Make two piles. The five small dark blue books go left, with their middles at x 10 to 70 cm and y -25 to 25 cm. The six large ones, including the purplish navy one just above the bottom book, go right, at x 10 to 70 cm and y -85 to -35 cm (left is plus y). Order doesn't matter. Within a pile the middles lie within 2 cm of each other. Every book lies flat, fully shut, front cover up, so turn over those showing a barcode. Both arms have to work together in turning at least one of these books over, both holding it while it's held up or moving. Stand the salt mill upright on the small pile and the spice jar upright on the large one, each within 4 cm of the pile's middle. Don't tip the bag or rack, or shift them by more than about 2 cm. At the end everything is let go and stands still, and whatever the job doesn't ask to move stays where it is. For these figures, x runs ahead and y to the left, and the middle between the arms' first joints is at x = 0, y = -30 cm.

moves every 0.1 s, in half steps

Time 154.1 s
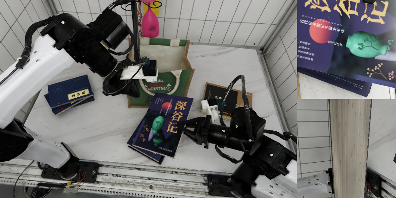C557 R529636318413531538531595495013 L498616332555583491486498401000

R607276579555582555490
R635312594537598555490
R654358603517608557490
R661382598507608560490
R670398583506606564490
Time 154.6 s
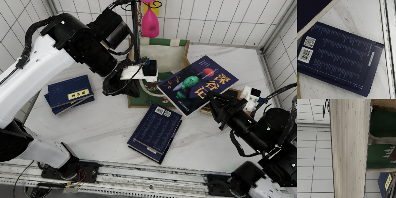C557 R554615336449508586507600496013 L498616332555583491486498401000

R675406571508606564490
R668442563505604554490
R660480560500600544490
R633540550484586524490
R610586542469572509490
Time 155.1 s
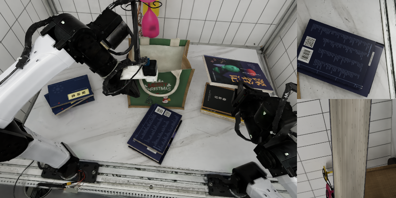C557 R582622349506519598484597483013 L498616332555583491486498401000

R579608529464552497490
R560616519459540492490
R541600506465526489490
R526580502469516491490
R518534502487510493490
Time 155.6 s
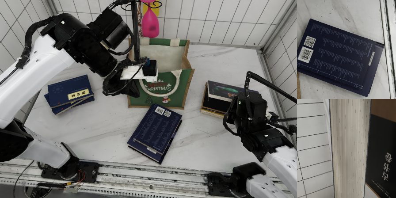C557 R589649351524550583487587452013 L498616332555583491486498401000

R515500507500510498490
R513478509510508499490
R511470511514508501490
R511468513514508501490
R509468513514508501490
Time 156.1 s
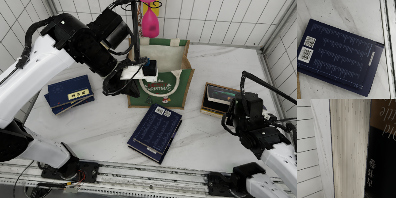C557 R590653350525554581488584448013 L498616332555583491486498401000

R509470511514508501490
R507470511514506501490
R505474510512506501490
R503480508508504501490
R503486506
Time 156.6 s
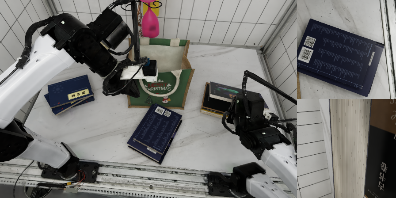C557 R591650351528550582486587452013 L498616332555583491486498401000

R498490504
R498492502
R498494502
hold
hold
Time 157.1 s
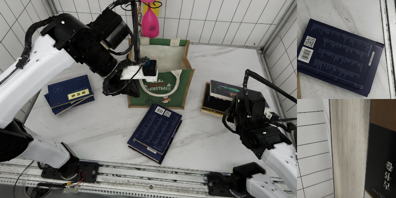C557 R591648352528548583485587454013 L498616332555583491486498401000

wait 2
R490520501502496500490 L509540515503492508500
R480538502506494501490 L519582532506484518500
R482560498500494502514 L516628541504476526500
R485580489492494501506 L514646547506470528500
R495566490482496504519 L504660546506468528500
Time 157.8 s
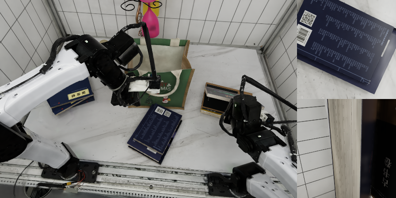C557 R589652353526545585485589458023 L497637335542591495498496400000

R499562490470494505511 L498664542510466525500
R500570496461494508524 L491660537510468523500
R498570502455492512517 L487652529510468521500
R499576508453490512519 L483626530510470517500
R499584508451490510510 L478608528507472513500
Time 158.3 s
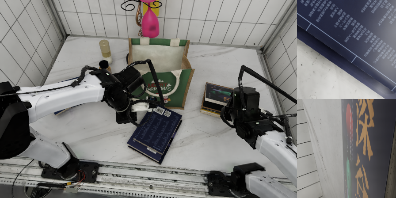C557 R591658357524559577480581445055 L491669337525597502516498401000

R500582500457492508505 L493578515505484506500
R497574494464494507500 L508562499502494502500
R494570450466496503500 L517540492
R488572415466500499500 L521528490500498500500
R478554391466496499500 L526508494500500500500
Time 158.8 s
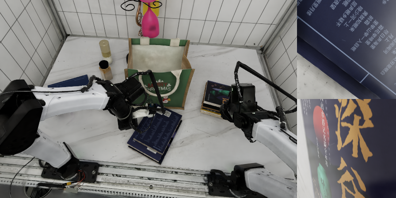C557 R591665357522569569479573435058 L491678337524597504521499402000

R475544376466492497500 L526496500500500498500
R461548395466470497500 L518494502
R444564415462450497500 L516494505
R432588416455432496500 L514496503
R420600411451420496500 L512498501
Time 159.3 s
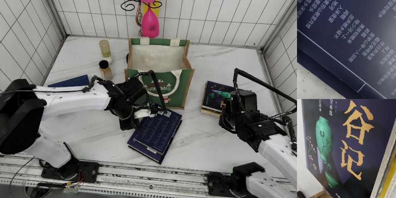C557 R581662348508570571492572431058 L492678337525597504521499402000

R411594401456412498500 L512498501
R407582398460408500500 L512498501
R406578392464404499505 L508498499
R410576388466404501505 L504500498
R415572381470404503500
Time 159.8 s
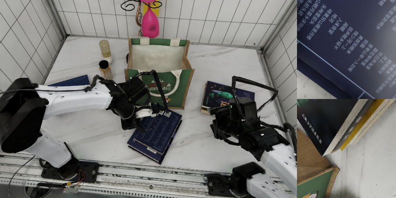C557 R565664340474572564528569433062 L494677337525597504521499402000

R417568377474406504500
R420560373478408506500 L498500500
R424554372481410508500 L500500502500498500500
R437552377483418508500 L516500495502496500500
R447550380483424510500 L533500489
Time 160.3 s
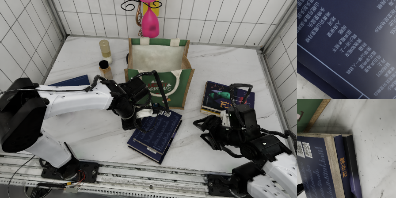C557 R552664327445569547553573456062 L495678336525597504521499402000

R457542401489438509500 L547500484502496498500
R463534423495450508500 L551498485502496496500
R456556462495472507500 L551498483501498494500
R447582497494488505500 L551498481
R452594498486494499500 L533492483500500496500
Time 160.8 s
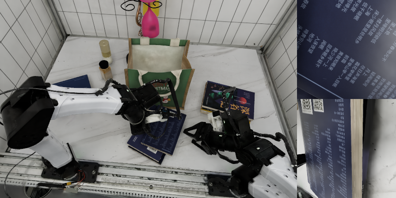C557 R543669322433564536558576472062 L503678332523597504520499402000

R463588493482498496500 L513488487498502500500
R474544502492500499500 L488462495494502501500
R479522508498500500500 L470438499492504501500
R492520499 L472404498488512495500
R499522488494498499500 L478376498485520489500
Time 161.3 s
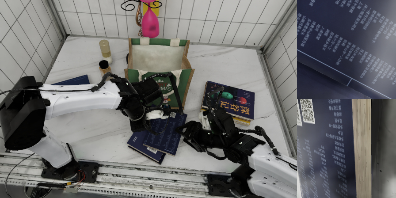C557 R537673327433564538558577472062 L503668332524597501519496402000

R502524480492496499500 L484346497484528479500
R504528476488496497500 L479332492484534475500
R507534471486496495500 L469326489488534473500
R507536469483496493500 L467326485491534471500
R507534469485496493500 L464340481497530470500
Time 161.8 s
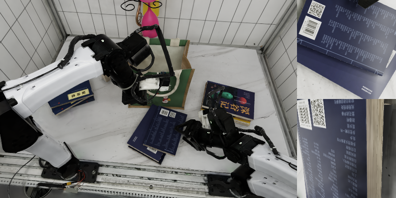C557 R537672327433563539557578474062 L503634338542591494504492400000

R509534471485496493500 L462354479501528470500
R510530477488498495500 L466384483506522475500
R507518483492498497500 L473402486510516479500
R501508492 L483442485507512487500
L489470485503508492500
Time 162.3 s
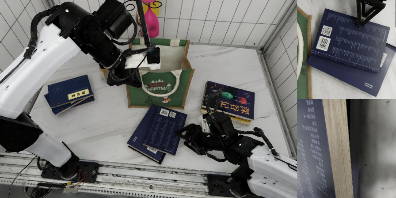C557 R538676324434567535559575470062 L500614339553584496495498400000

L491490487500506496500
L491492489500504496500
L493492491499504494500
L495492492501504494500
L495492492501504494500
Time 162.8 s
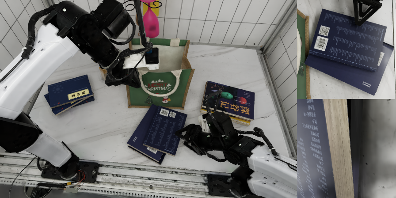C557 R538676324434566534559575470062 L499613338554584495494498400000

L497496494
hold
L500504502
L500504502
L502502504
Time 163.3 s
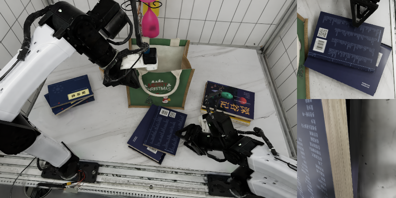C557 R538676324434567534559575470062 L498612337555583494492499400000

L502502502
hold
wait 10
R499492508504486502500 L501506512509504493514
R495486514508470505500 L504508520519508486508
R498486524506470503500 L502498520530514475511
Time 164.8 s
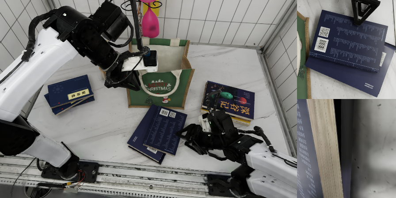C557 R539678325433567530561574471062 L498616339556583495491500400010

R493478533508470505500 L499472514541518464500
R477474536510482503500 L501454506552524453511
R461474538512494503500 L504446500558528449507
R454478530510498503500 L507446493560530451511
R452480530508500503500 L511446493562532450508
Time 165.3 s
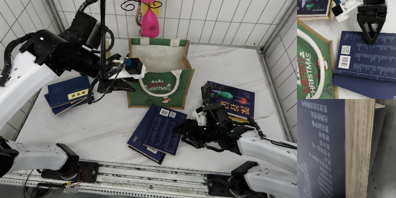C557 R535678328430567525563574477062 L496614339572569506484525405023

R464482529506502501500 L513448489564532452512
R470484523 L511448485566532454508
R479480512502500502500 L512448477568534454511
R482474504498498504500 L510448475568534456507
R492462505501500514481 L509452469569534458511
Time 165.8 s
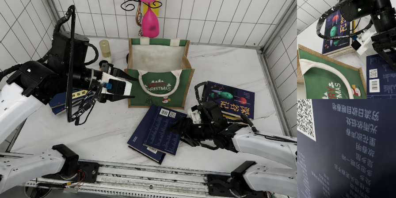C557 R531677330430567524563574478062 L497611334588545511480559422041

R500456502504500524481 L507454467569534460508
R500442504509500531466 L505458461571534462506
R498436504511500535476 L502460460571534462500
R488438503509500535467 L500464456571532464500
R492456499502502528476 L498466454569530466500
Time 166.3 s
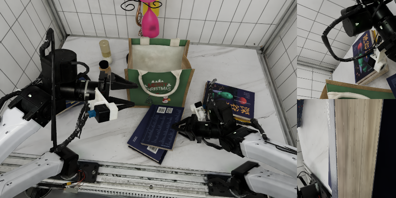C557 R530666331418549529547587484016 L497609327598520504483588456049

R493446495495500516483 L496468452565528468500
R499432490487498507487 L496468452562526470500
R483396463482486520487 L494472458556522475500
R465366441481474538487 L493474463550518477500
R467332443496474549490 L491470467540512480500
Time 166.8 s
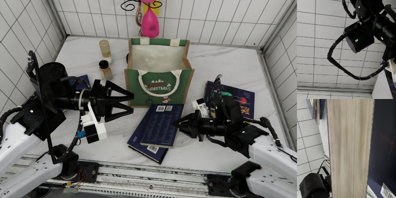C557 R529653327412542524538590479014 L496606319600506494494599487049

R478308454509478551490 L489472469533510485500
R490280461525482552490 L490474477523506490500
R498264460535484551490 L493482487515502493500
R503282446532482545490 L497490494510500495500
R504306437528480540490 L498492498506498497500
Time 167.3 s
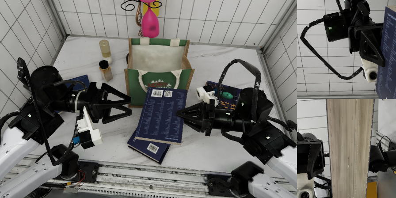C557 R527619319403513519512599494014 L495603315600501490498600497049

R498352438517478529490 L498494498
R491388445510478521490 L498494500
R492422459507482513490 L498496500
R498442474509490511490 L498496502
R503450486509496509490
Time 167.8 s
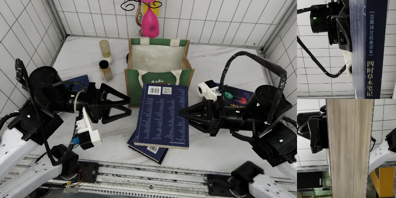C557 R526608313401505510505600495014 L495603315600501490499600499050

R503454490511498509490
R503454490513498509490
R501454490513498509490
R501456490513498509490
R501468492511498507490
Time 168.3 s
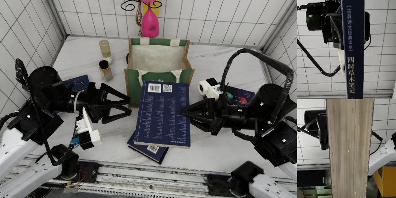C557 R526604312400503509502600497014 L495603315600501491499600499050

R501480494508498505490
R502490498
R502496500
hold
hold
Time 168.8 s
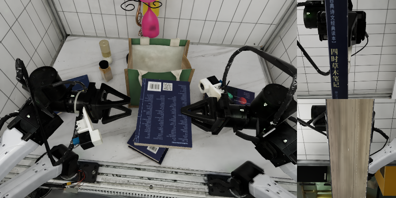C557 R526602311400500508500600500014 L495603315600501491499600499050

hold
hold
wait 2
L523488510506492495500
L546474520509482491500
L564480514507486493490
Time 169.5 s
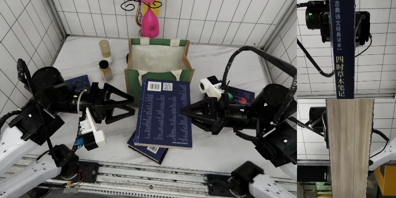C557 R526602311400500508500600501014 L499601314600500491500600500048

L568492514504490496490
L551506510500496500464
L534512501498502502470
L516504499500502500474
L508504497500502500486
